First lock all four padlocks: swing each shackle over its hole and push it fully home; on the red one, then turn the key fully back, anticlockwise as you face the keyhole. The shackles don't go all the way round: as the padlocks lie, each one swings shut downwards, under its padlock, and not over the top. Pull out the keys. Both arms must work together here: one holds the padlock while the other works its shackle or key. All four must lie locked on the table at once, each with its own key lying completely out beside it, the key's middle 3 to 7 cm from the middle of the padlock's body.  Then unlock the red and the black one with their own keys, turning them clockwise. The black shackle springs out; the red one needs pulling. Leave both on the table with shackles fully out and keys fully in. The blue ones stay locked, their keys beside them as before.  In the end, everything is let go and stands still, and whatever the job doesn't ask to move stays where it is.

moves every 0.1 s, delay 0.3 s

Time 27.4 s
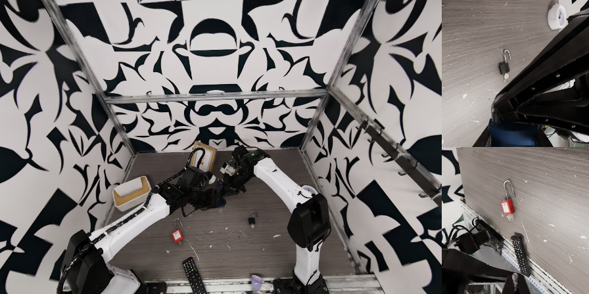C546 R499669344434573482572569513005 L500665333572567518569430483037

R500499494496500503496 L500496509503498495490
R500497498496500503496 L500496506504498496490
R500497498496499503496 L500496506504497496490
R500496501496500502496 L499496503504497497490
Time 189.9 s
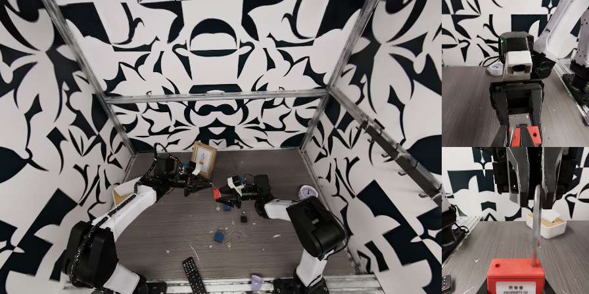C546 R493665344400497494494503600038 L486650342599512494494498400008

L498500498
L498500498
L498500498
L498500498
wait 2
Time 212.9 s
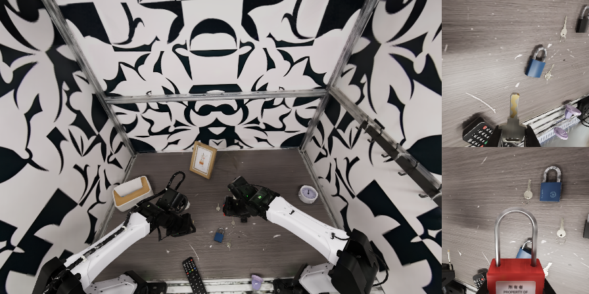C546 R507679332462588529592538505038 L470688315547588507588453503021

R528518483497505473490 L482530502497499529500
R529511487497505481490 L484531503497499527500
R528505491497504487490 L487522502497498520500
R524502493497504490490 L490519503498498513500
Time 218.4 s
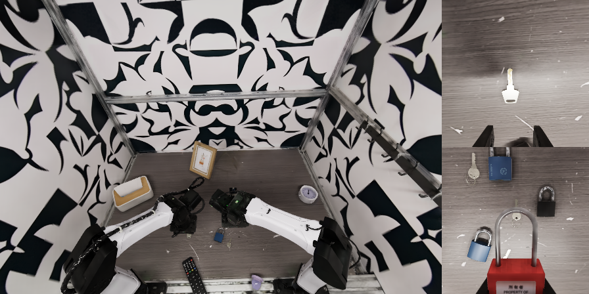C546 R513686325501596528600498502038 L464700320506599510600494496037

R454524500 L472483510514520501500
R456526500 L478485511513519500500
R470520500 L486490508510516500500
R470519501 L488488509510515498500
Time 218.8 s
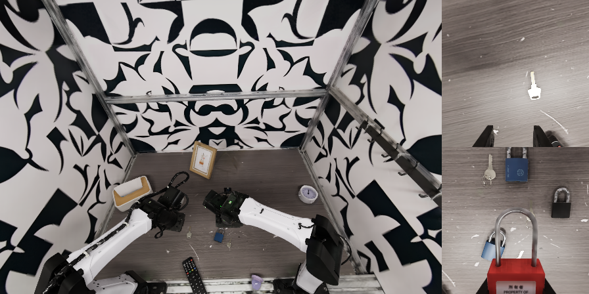C546 R503688325499596528600500503038 L452690323511596525597495478037

R468520500 L488487509511516496500
R460524500500501497490 L485484510513516495500
R471523498499501496490 L490487508511514496500
R476528498499501496490 L493486509512515495500
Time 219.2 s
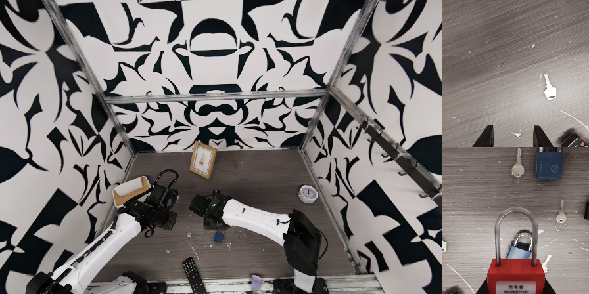C546 R492692326498596528600502502038 L446687324515594531594496466037

R477531498500502496490 L492486510512516495500
R470536499500501496490 L487483512513517494500
R478532498500501496490 L493485509512515495500
R487538498500500496490 L492480511514518493500
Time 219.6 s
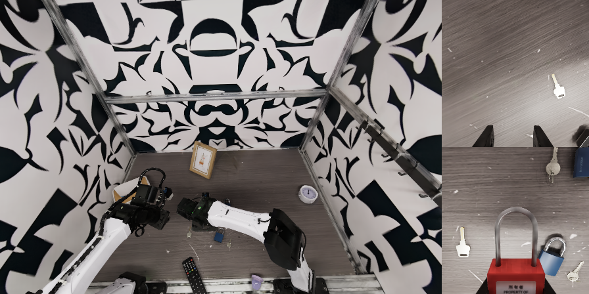C546 R482696325497596527600502502038 L440684326521591536591496458037

R497541499500501496490 L489475514516521491500
R499537500500501496490 L490476513515518492500
R504539498500501495490 L493474514516519492500
R506536497500501494490 L497476511514520492500
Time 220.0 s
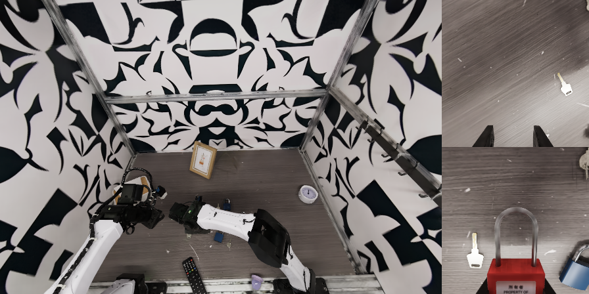C546 R474704326497596528600503502038 L432681327531586540585493448037

R507532497500501495490 L494477511513519492500
R506529498500500495490 L496479509512516493500
R507527497499500494490 L501481506511515494500
R507526497499500494490 L503482504510513494500
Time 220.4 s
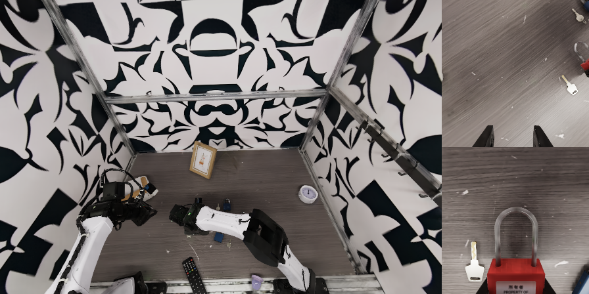C546 R474709326497596528600503502038 L426676331542580544578493438037

R508525497499500494490 L502483505509512494500
R508524496499500494490 L501484505509510494500
R509524496499500494490 L501485505508509495500
R510525496499500493490 L501485504508509495500
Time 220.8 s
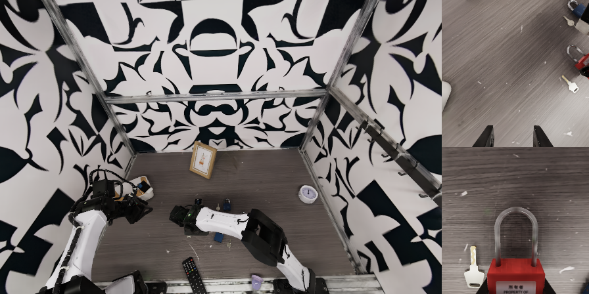C546 R473711326496596528600504501038 L423673332549575544572494430037

R510525496499500493490 L501485504508508495500
R510524496499500493490 L502487503507507495500
R510523496499500493490 L505489502506505496500
R510523496499500493490 L506490502505504497500
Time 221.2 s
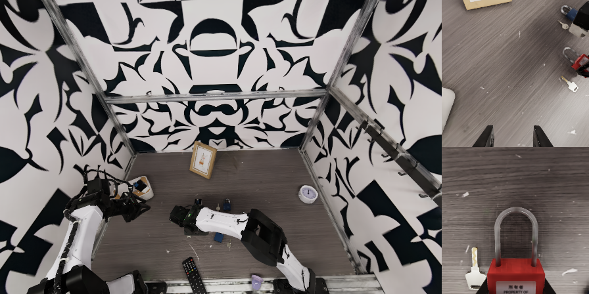C546 R473711326496596528600504501038 L421672333554572544567494426037

R510523496499500493490 L506490502505503497500
R510520495499500494490 L505490502505503497500
R507512496499500496490 L505490502505503497500
R502502498 L504491502504502498500
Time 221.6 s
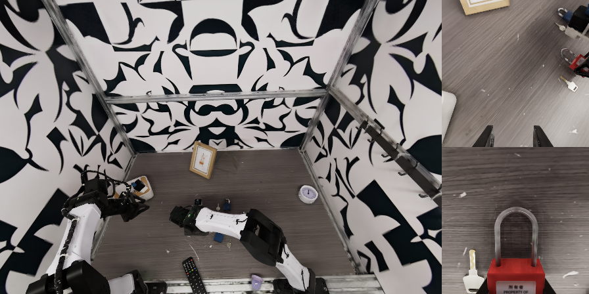C546 R473713326497596528600503501038 L421671333556571543566494425037

L502494501
L501497500
L500498500
hold
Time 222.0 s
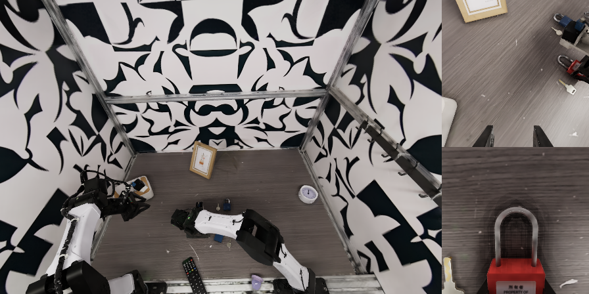C546 R475717325501596527600498502038 L421670333558568544564495423037

hold
R500499500500500500514
R500499500500500500505
R499499500500500500515
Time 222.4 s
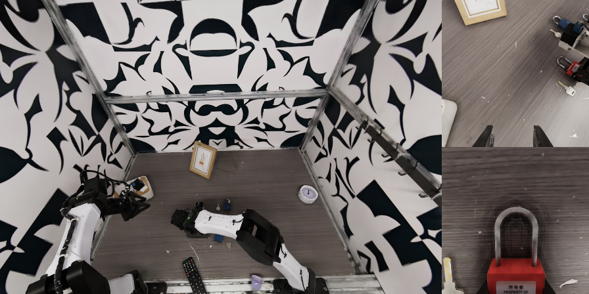C546 R475717325501596527600498501038 L422669333559567544564495423037

R499499500500500500506
R499499500500500500506
R498499500
R498499500
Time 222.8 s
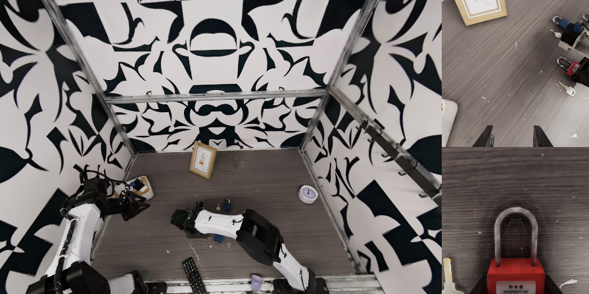C546 R475717325501596528600498501052 L422669333559567545564496423037

hold
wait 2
R500497500
R501494500
R501488500
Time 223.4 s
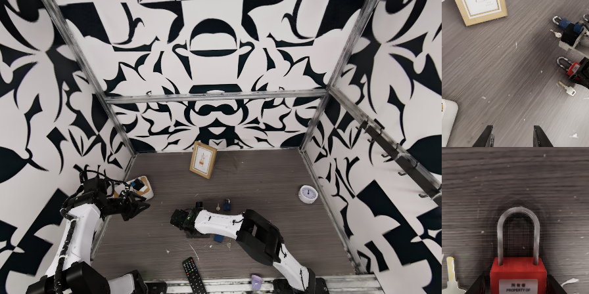C546 R475717325501596528600499501053 L422669333559567545564496423037

R501483500
R501476500
R501470500
R505464500
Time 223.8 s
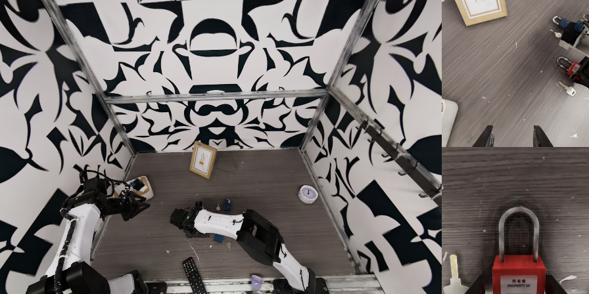C546 R475715325501596528600498501053 L422669333559567545564496423037

R509459499499500501500
R524463502497500502500
R535465506496500503500
R538471507495500503500
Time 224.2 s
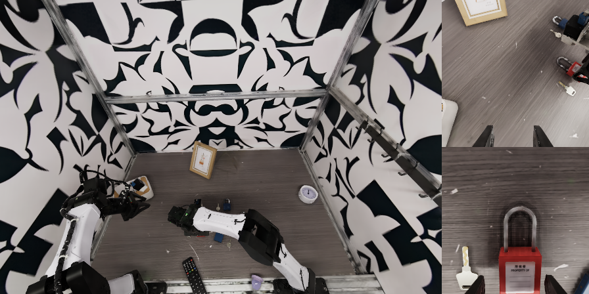C546 R475710325503596527600497501053 L422669333559567545564496423037

R543480508493499502500
R543488506492498502500
R542492503492497502500
R541490504492496504500
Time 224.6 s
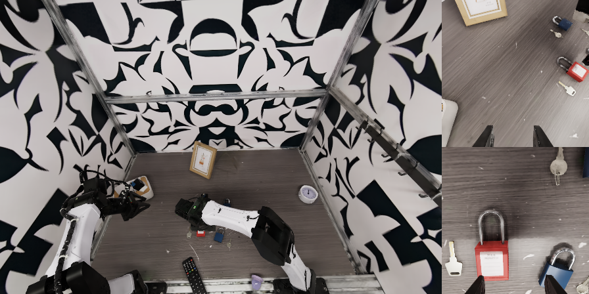C546 R484702328503597525600497499053 L422669333559567545564496423037

R539488505493496505500
R536489505493496505500
R537490506494496505500
R538491505493496505500
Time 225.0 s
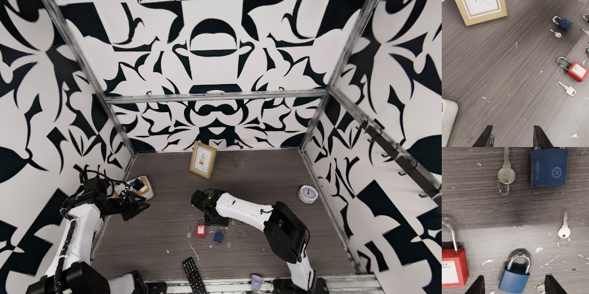C546 R498702331506598518600494498053 L422669333559567545564496423037

R538492503493496505500
R534496502494496505500
R529500499494495504500
R524503497494495504500
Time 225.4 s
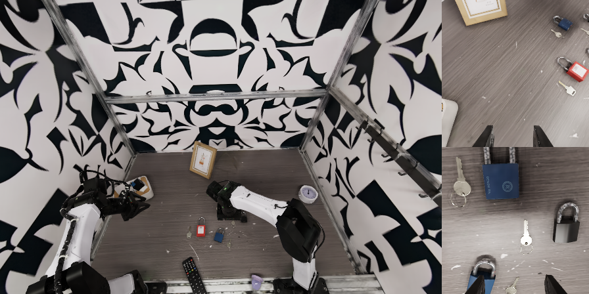C546 R511701335505599512600495497053 L422669333559567545564496423037

R518503498495495504500
R513501497497496505500
R509501497498497505500
R506501497498497505500
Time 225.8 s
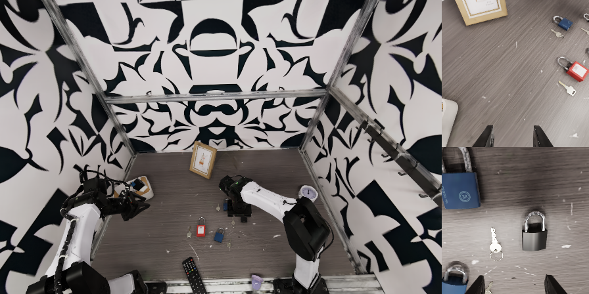C546 R521702338505600506600495498053 L422669333559568545564496423037

R505501498499497505500
R504502498499498505500
R505503497498498505500
R505503497498498505500
